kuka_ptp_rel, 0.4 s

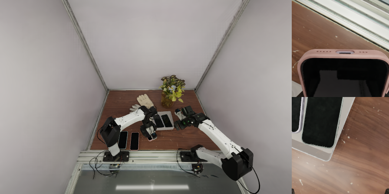R joints 21 63 52 -60 -1 -3, 217 -216 139, 30 14 -94, 42 -91 0, 94. L joints -49 99 77 -72 25 104, 140 36 124, -36 -23 -90, -47 88 -4, 74. Camera -132 59 893, 65 1 -76, 0 -100 -1

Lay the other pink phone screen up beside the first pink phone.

R: PTP_REL {A1 -0.03, A2 -0.05, A3 -0.02, A4 -0.08, A5 0.00, A6 -0.03}
R: GRIP(94.4)
L: PTP_REL {A1 -8.98, A2 -3.07, A3 -5.11, A4 5.37, A5 -11.32, A6 2.26}
L: GRIP(56.0)
